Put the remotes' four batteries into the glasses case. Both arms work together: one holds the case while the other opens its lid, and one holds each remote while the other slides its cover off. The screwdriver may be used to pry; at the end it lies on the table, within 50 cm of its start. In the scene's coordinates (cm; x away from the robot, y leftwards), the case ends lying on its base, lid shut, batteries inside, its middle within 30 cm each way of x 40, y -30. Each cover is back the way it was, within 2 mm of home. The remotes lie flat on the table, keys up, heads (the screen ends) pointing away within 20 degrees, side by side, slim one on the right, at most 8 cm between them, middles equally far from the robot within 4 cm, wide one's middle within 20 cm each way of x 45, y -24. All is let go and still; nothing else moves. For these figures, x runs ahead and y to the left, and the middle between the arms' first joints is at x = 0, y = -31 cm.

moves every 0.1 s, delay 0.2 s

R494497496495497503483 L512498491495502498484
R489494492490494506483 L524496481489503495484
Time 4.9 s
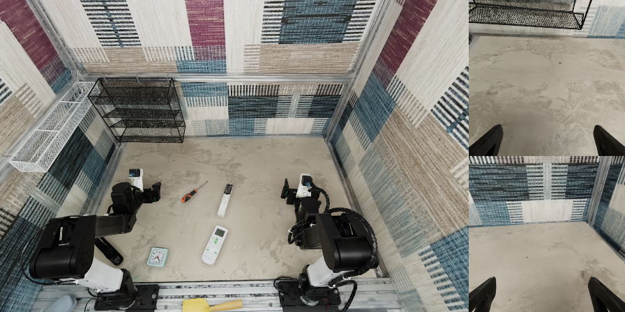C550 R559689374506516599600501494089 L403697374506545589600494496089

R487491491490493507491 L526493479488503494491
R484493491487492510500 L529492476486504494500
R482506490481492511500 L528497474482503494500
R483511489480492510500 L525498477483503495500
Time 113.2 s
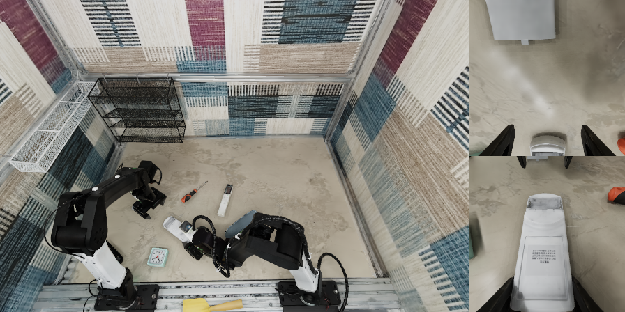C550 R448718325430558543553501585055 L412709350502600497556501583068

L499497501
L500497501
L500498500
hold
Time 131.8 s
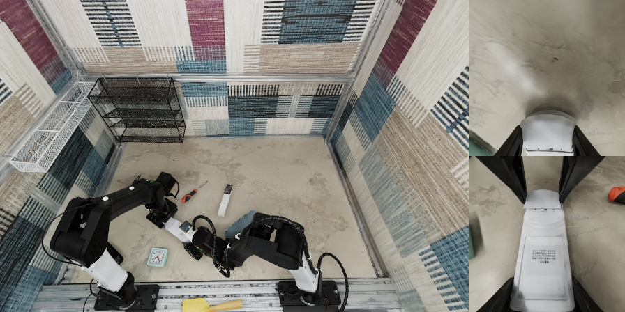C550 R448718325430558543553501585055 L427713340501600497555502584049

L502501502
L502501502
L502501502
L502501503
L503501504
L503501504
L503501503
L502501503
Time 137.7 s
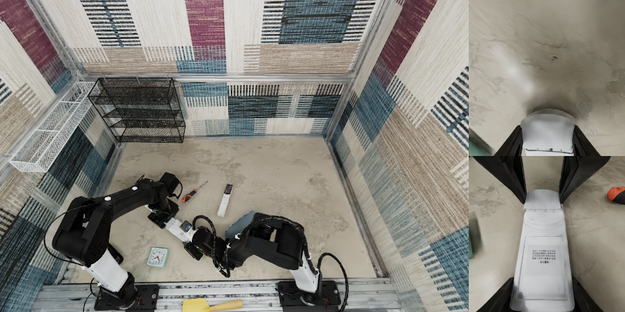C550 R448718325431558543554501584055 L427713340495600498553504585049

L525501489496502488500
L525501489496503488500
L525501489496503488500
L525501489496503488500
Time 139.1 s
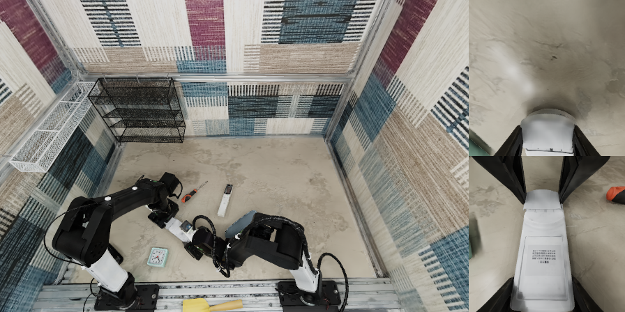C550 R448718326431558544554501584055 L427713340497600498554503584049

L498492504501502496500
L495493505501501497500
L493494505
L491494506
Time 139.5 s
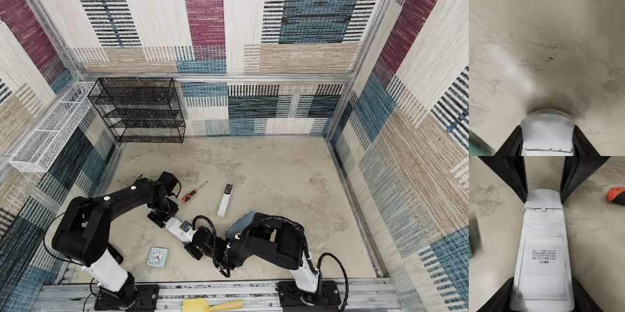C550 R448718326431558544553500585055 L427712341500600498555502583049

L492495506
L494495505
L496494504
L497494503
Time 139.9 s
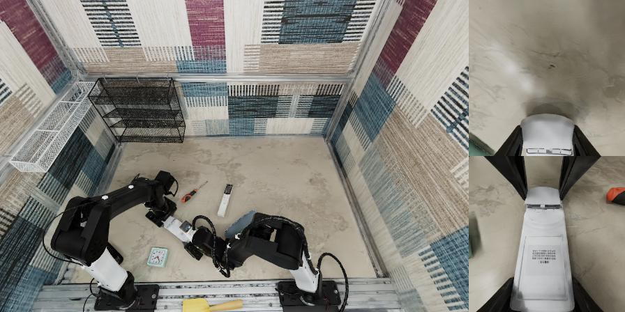C550 R448718326431558544553500585055 L425713341500600497555502583049

L496494503
L496494503
L497494503
L498495501
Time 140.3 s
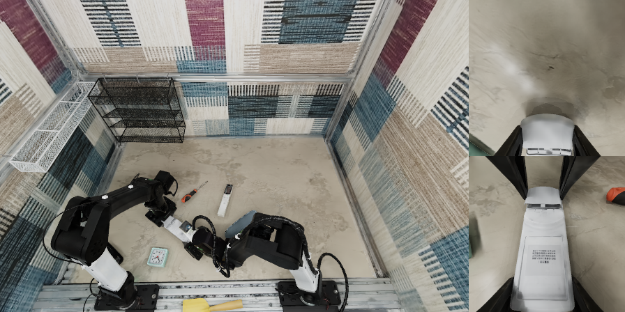C550 R448718326431558544553500585055 L425712342501600498555501583049

L499496500
L499497498
L499497499
L500497500
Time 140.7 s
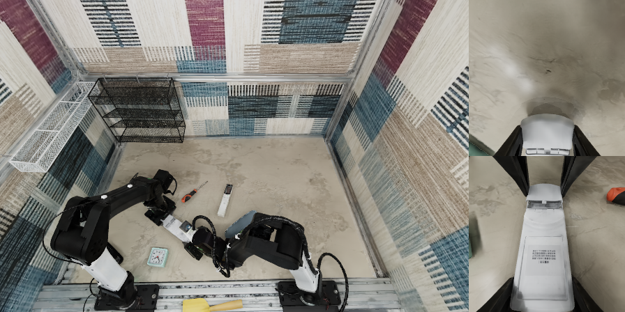C550 R448718325430558543553501585055 L425712342501600498556501583049

hold
hold
hold
hold
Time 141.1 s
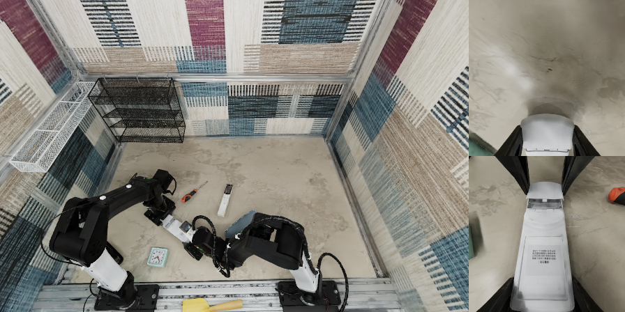C550 R448718325430558543553501585055 L425711342501600499556501583049

L501503499
L502506498
L503507498
L505507496
L507507493
L507507491
L506506492
L503505493
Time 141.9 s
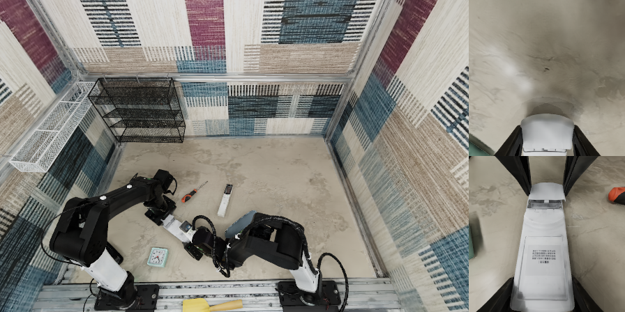C550 R448718325430558543553501585055 L426712342501600499556500583049

L501505495
L501505495
L501506495
L501506495
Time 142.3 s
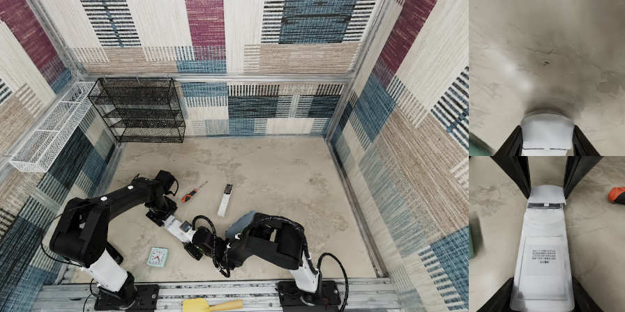C550 R448718325430558543553501585055 L426712342501600499556500583049

L500505496
L500503498
hold
hold
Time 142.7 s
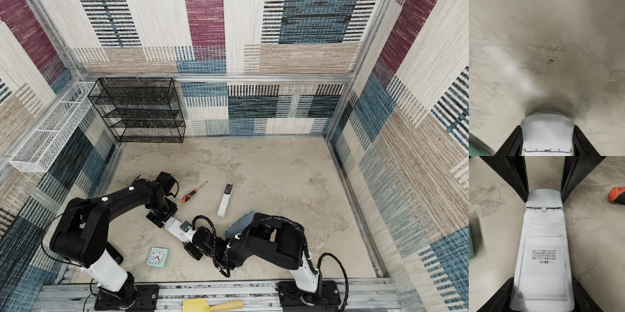C550 R448718325430558543553501585055 L427713341501600499555501583049

hold
L500501499500498500500
L500502499500497500500
L500502499500497500500
hold
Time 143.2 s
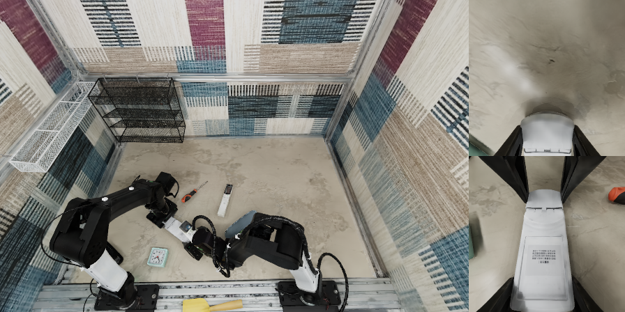C550 R448718325430558543553501585055 L427713341501600499554500584049

hold
hold
hold
hold
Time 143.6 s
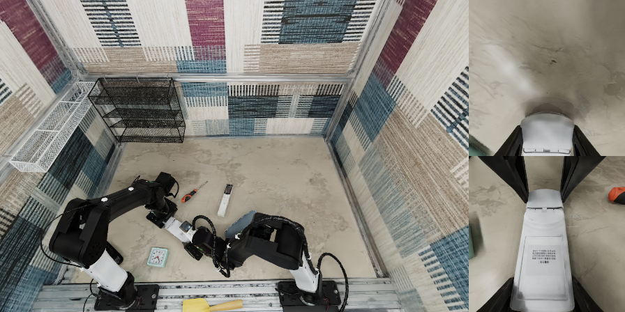C550 R448718325430558543553501585055 L426713341501600500553500585049

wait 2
L502501497
L504501496
L507501495
L508501494
L509501493498501498500
L512502492497502496500
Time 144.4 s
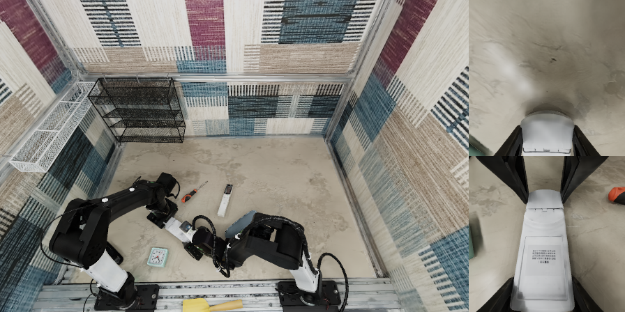C550 R448718325430558543553501585055 L427713340498600501553500585049

L514502490496502494500
L517502489495501493500
L517502488494501493500
L519502487494501492500
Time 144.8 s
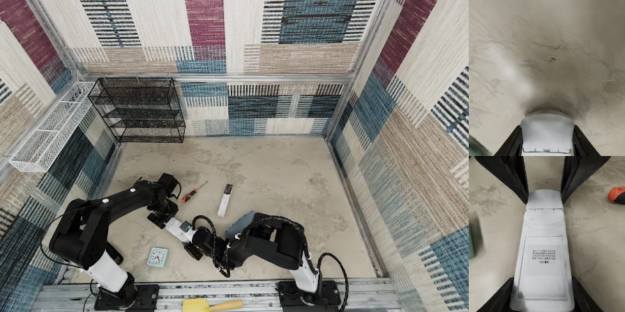C550 R448718325430558543553501585055 L427713340497600501553500585049

L522502485493501490500
L522502485493501490500
L518502487493501491500
L518502487493501491500
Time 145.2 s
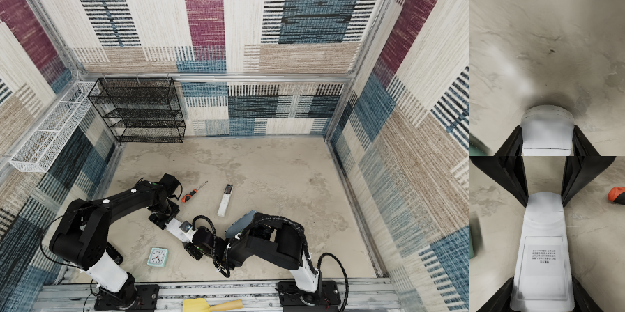C550 R448718325430558543553501585055 L428713340498600501554500584049

L518502488493501491500
L518502488493501491500
L518502487493501491500
L518502488493501491500
L518502488493501491500
L518502487493501491500
L514501490494501492500
L512501492495501494500
L509501494496501494500
L507500496496501495500
L505500497497501496500
L503500499497501497500
L502500500498501498500
L502500500498501498500
L503500500498501498500
L503500500498501498500
L503500500498501498500
L503500500498501498500
L503500500498501498500
L503500500498501498500
L503500499498501498500
L503500499498500498516
L503500499499500498516
L501499500500500499510
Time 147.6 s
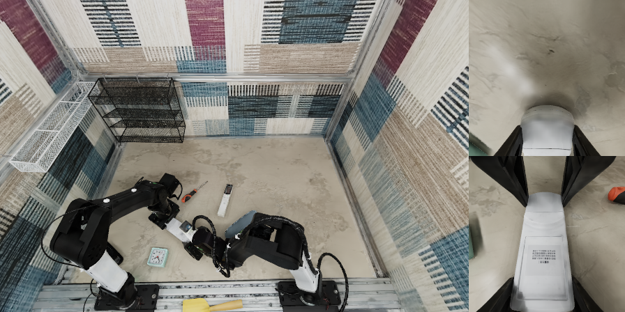C550 R448718325430558543553501585055 L429713339500600499554501584054

L498496503
L496496504
L496496504502500502500
L497496504502500502500
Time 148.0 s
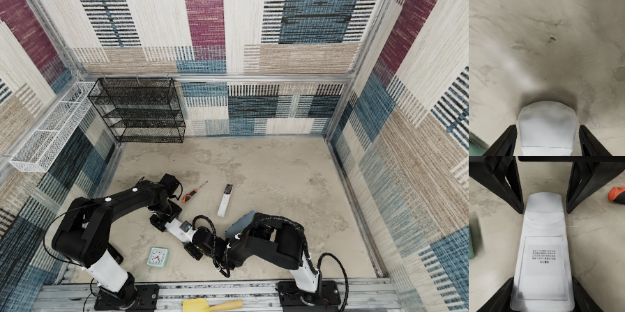C550 R448718325430558543553501585055 L430713339502600497554501584063

L497496504
L498497503
L498498502
L499498501
hold
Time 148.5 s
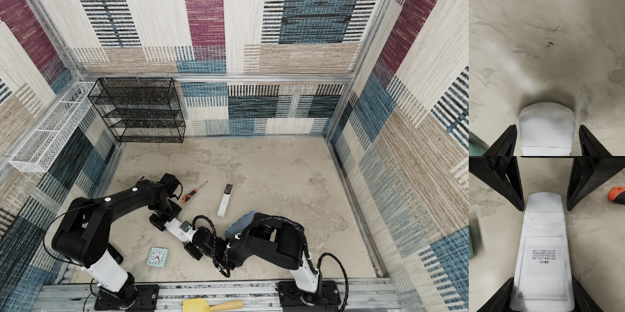C550 R448718325430558543553501585055 L429713339501600498554501584063

hold
hold
hold
hold
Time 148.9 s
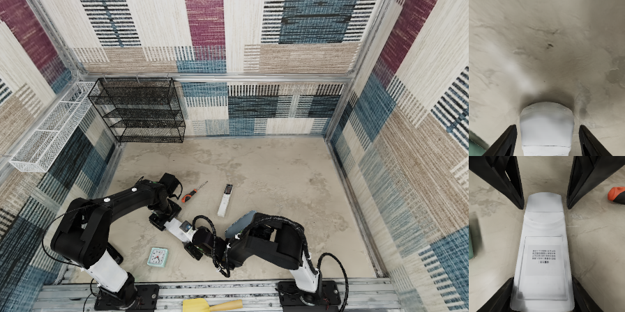C550 R448718325430558543553501585055 L429712339500600498555501584063

L500485500500501499500
L500470500
L500463501501501498500
L500462499504506494500
L498468495506511491500
L498475494508515488513
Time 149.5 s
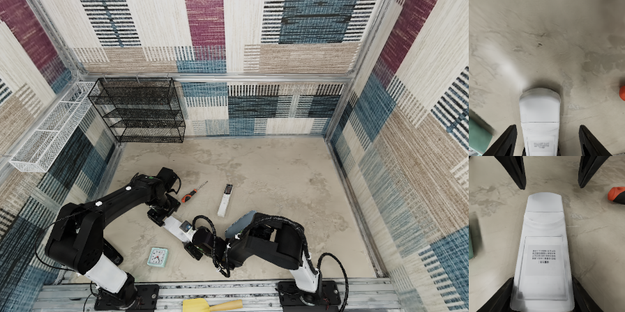C550 R448718325430558543553501585055 L430702342503600504556495582063

L501480496510518487513
L503488496511520488506
L505492498512521488500
L506491502515522489500
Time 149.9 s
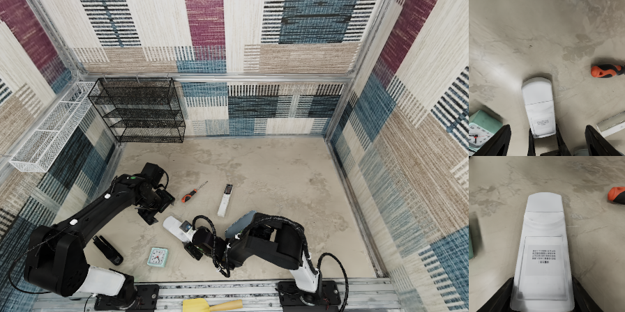C550 R448718325430558543553501585055 L427692340514598514566480573076

L507488506518522489500
L508487507520522491500
L508487508521522492500
L508488509522522493500
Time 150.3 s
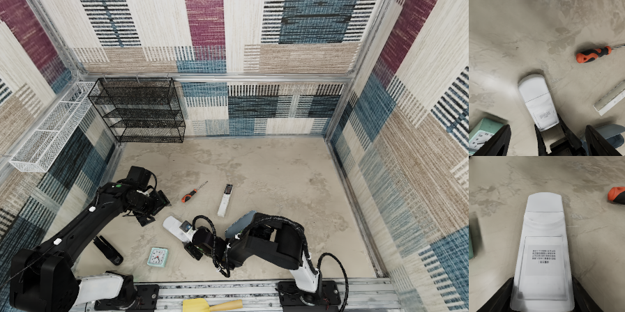C550 R448718325430558543553501585055 L427687339526593525575464555076

L508488511523521494500
L510488511524521495500
L511487512525521496500
L511486513526521497500
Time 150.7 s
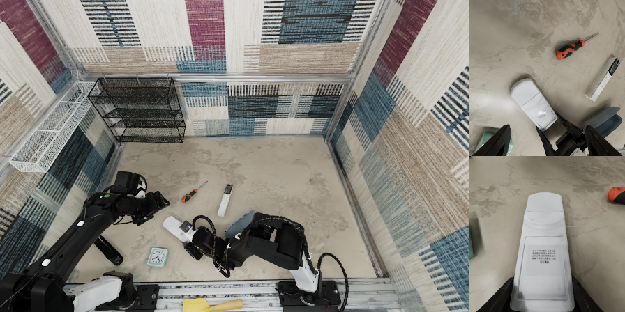C550 R448718325430558543553501585055 L427684339536585538582452530076

L510486514527520498500
R500485501499500500490 L511487514527519499500
R501470502498501500490 L511487514527518500500
R501467502 L511488514523515500500
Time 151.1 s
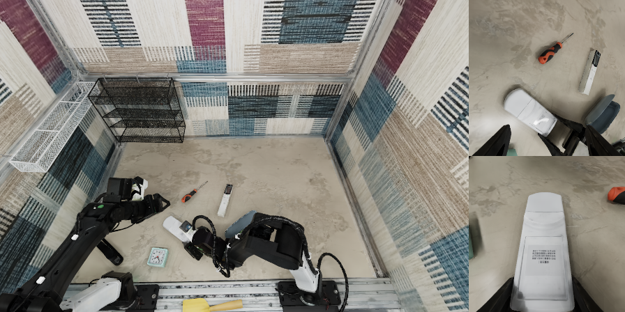C550 R448718325431558543553501585055 L427682339542577547585448509076

R504459509491504503490 L510487515524515500500
R508460515484507505490 L511486515526516501500
R514466519477509504490 L511486515528517502500
R515470517474510505490 L513484515530518502500
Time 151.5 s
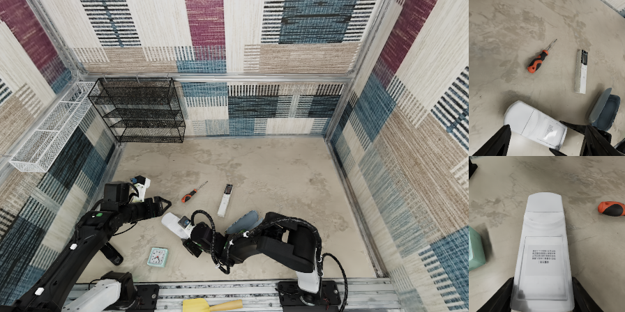C550 R449708328432559542555505583055 L429681341547570554586451489076

R514476512473509505490 L513484515531517503500
R515479508472509505490 L513483515532517504500
R514480507471509505490 L514482515533517504500
R513476507471510506490 L515481515533517505500
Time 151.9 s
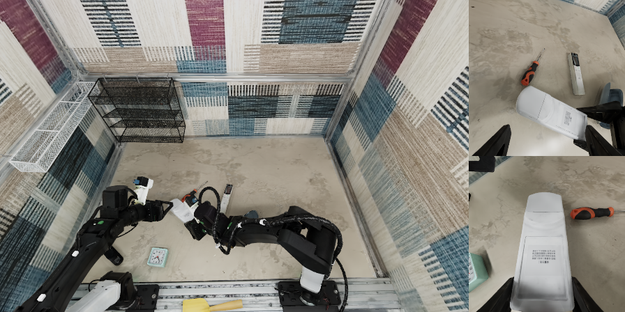C550 R454698337434566536566527570055 L431680342553558562585461465076

R511473507472510507490 L516481514534517505500
R510473505472510507490 L516481513535517505500
R509473504473511507490 L517481513535516505500
R509474503473511507490 L518481512535516506500
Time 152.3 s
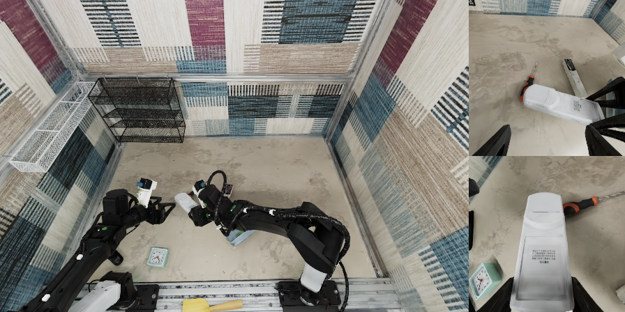C550 R457693342435570529571543555055 L432680344557548566582474449076

R508475502473511508490 L518480512536516506500
R508475502472511508490 L518479510537516506500
R506476502472511507490 L518479509537515506500
R505478501472511507490 L519477508538515506500
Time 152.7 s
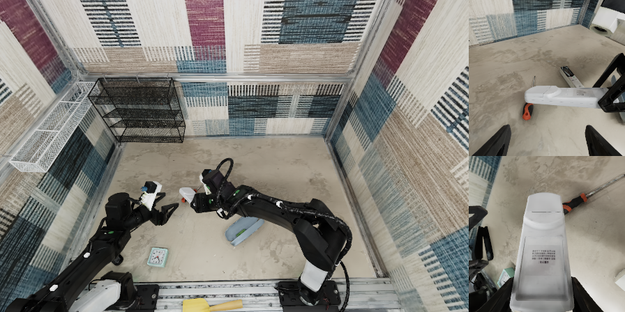C550 R459685346434571522574558534055 L435681347562537569576493435076

R503482500471511506490 L519476507539514506500
R503489499470511505490 L518475506539513506500
R502492498469511504490 L517474503540513506500
R502491497469511504490 L517472502541512506500
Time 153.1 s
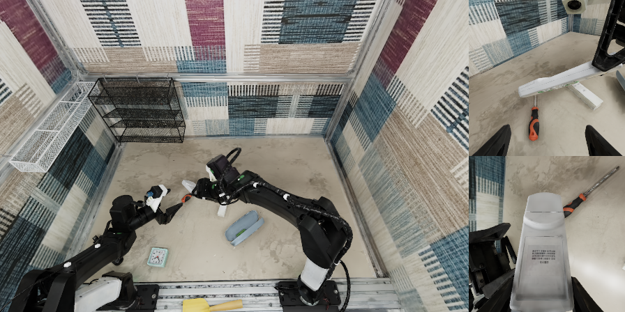C550 R460676350430570516572569511055 L439683350567525569568515428076

R501489497469511504490 L517472501541512506500
R501488497469511504490 L517472499541511507500
R500488497469511504490 L513472496534509504500
R501489497469512504490 L509472493526507502500
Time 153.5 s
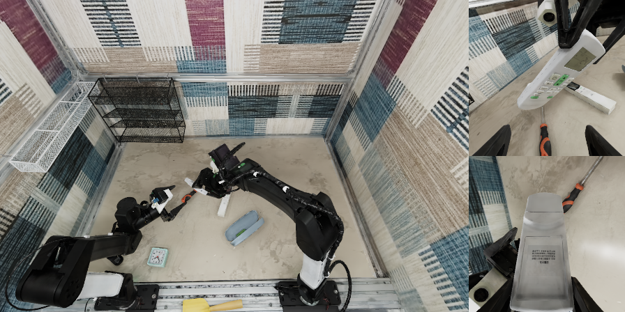C550 R460671353429570508568572485055 L442683354572513568560538429076

R501494493475508503490 L506475492519505500500
R501495493477507503490 L505481491513505500500
R500494493478506502490 L504486492510504499500
R499493495478506503490 L504489492508504499500
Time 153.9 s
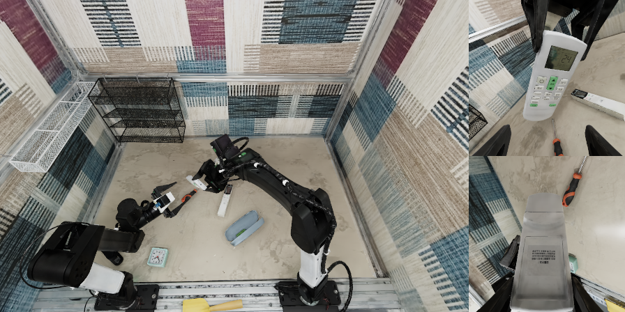C550 R461667355427568503563569464055 L444679354574504567556550434076

R499495495483504502490 L503490493507503499500
R500496494483504502490 L502493495505502499500
R500496494483504502490 L502495498504501500500
R499495496482504502490 L501497499
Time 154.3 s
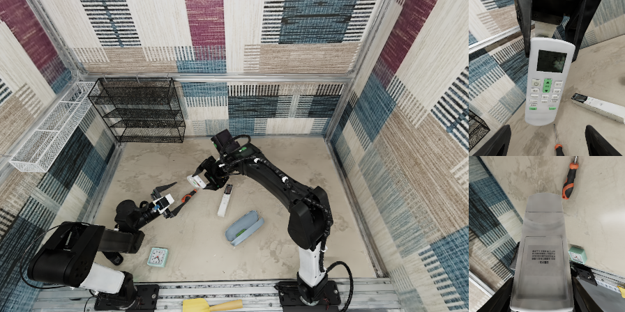C550 R460664356426567499559565452055 L444677352576501565555553436076

R500494497481505502490
R500497495484503502490
R501500492487501501490
R500502490490500501490
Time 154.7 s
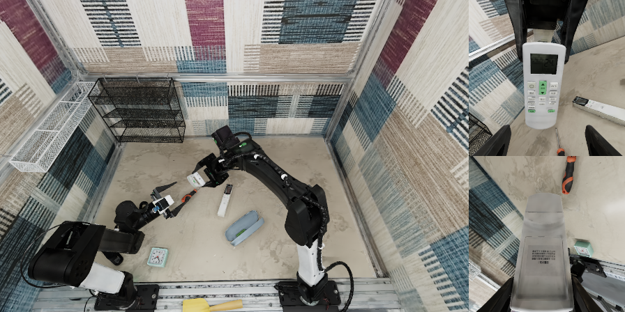C550 R460662357425566497555560442055 L445676352577499564554555437076

R500501492492499501490
R499501493493499501490
R499501493493499501490
R499501494494499501490
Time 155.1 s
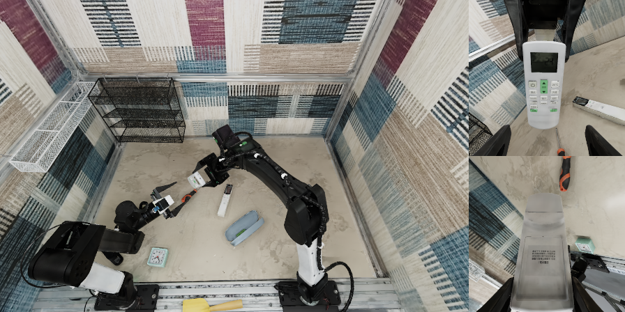C550 R460662356425565494555557439055 L445676352577499564554555437076

R500500496496499501490
hold
hold
hold
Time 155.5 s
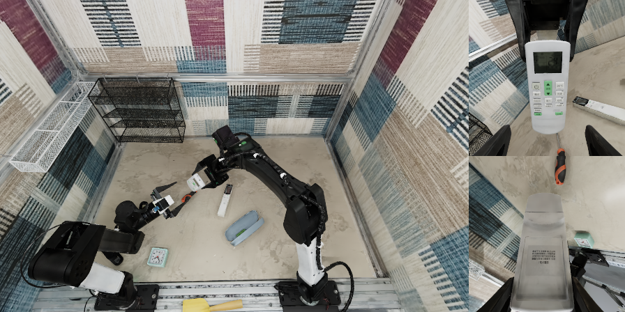C550 R460662355424565491555555437055 L445676352577499564554555437076

hold
hold
hold
hold
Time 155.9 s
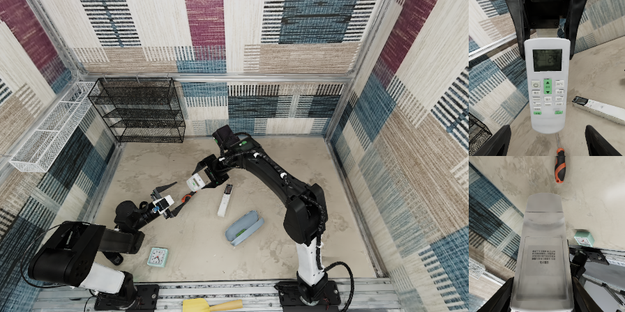C550 R460662355424564490555555437055 L445676352577499564554555436076

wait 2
L508499507
L515499513
L515499514
L513496518
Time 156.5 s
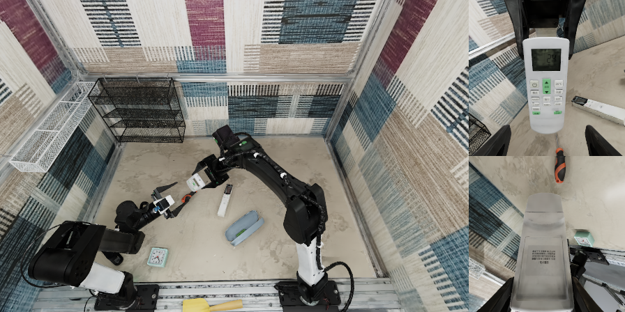C550 R460662355424564490555555437055 L448677353578501563553554434076

L511494518
L512494517501498500500
L508494514
L506494513
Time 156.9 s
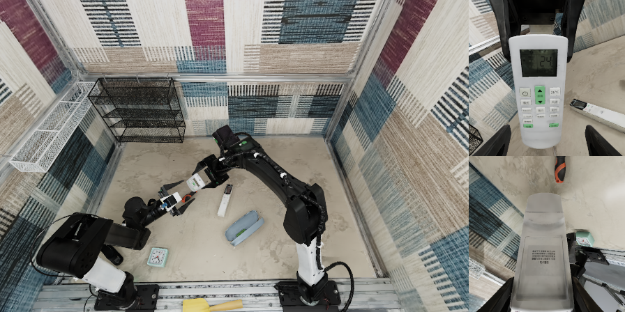C550 R460662355424564490555555437055 L451677356577501563553554434076

L506495512
L508495512
L508495512
L508495512
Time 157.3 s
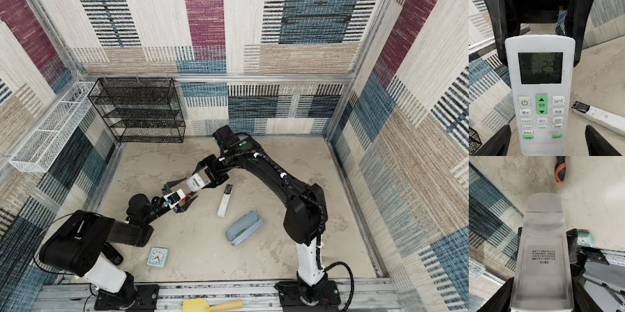C550 R460662355424564490555555437055 L453677358577502564553554435076

L507494511
L505494509
L503494507
L502494506
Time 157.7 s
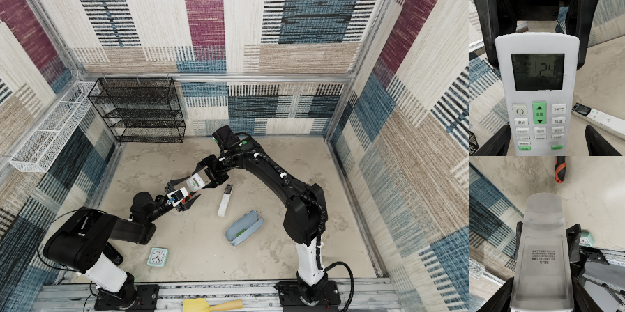C550 R460662355424564490555555437055 L455678360577502564553554434076

L502494506
L502494506
L502493506
L501494504
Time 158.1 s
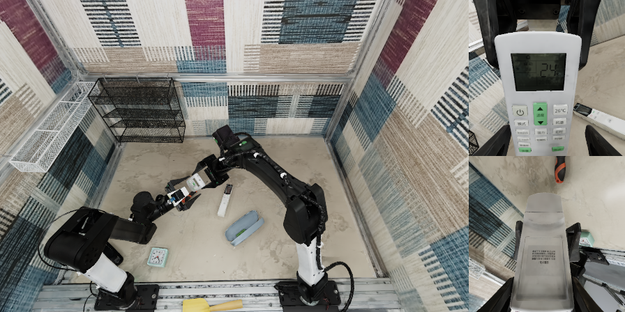C550 R460662355424564490555555437055 L455678360576502564554554435076

L501496502
hold
hold
hold
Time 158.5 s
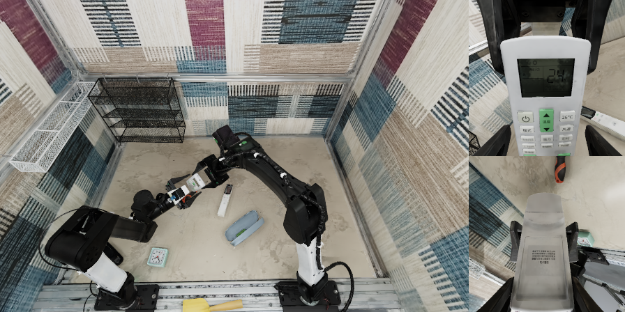C550 R460662355424564490555555437055 L456676361576501565554554436076

L500499500501500500466
L500499500501500500466
L500499500501500500483
L500499500501500500489
L500499500501500500489
